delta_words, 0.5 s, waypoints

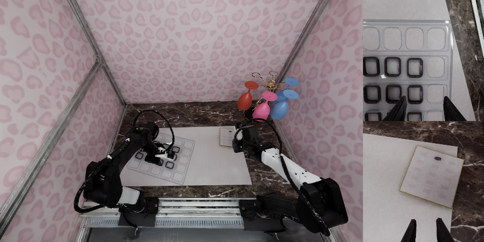R 274 779 423, -10 81 58, 98 -1 18, 27. L -147 773 326, 32 94 -12, -29 -3 -96, 48. Camera 887, -4 79 61, 100 5 0

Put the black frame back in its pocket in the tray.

R right 0 tipaway 0 open 3 L left 1 up 4 near 4 cw 1 close 1
